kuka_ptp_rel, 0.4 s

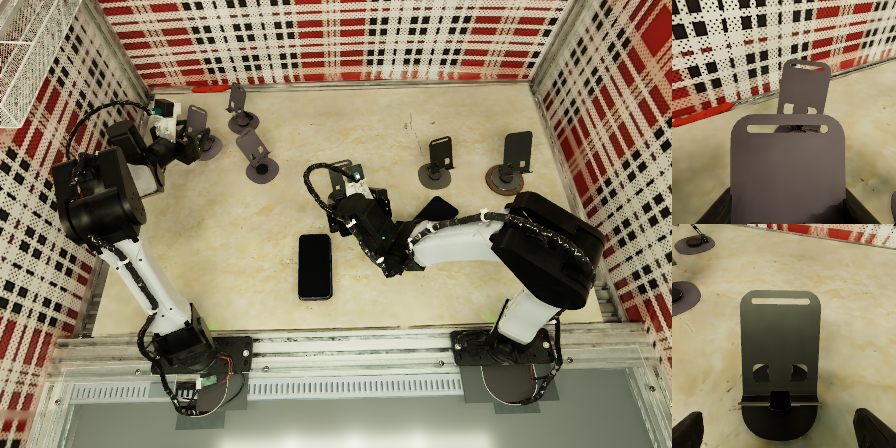R joints 56 98 43 19 36 20, 314 -9 93, 85 23 -47, 28 -96 3, 90. L joints 20 119 62 36 47 16, 520 364 106, 84 -48 -24, -49 -87 0, 58. Camera -143 24 829, 47 0 -88, -2 -100 -2

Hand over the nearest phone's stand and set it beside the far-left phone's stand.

R: PTP_REL {A1 0.08, A2 0.14, A3 0.07, A4 -0.01, A5 0.31, A6 -0.05}
R: GRIP(90.3)
L: PTP_REL {A1 -0.04, A2 0.34, A3 -0.20, A4 1.18, A5 -0.04, A6 -0.42}
L: GRIP(17.3)
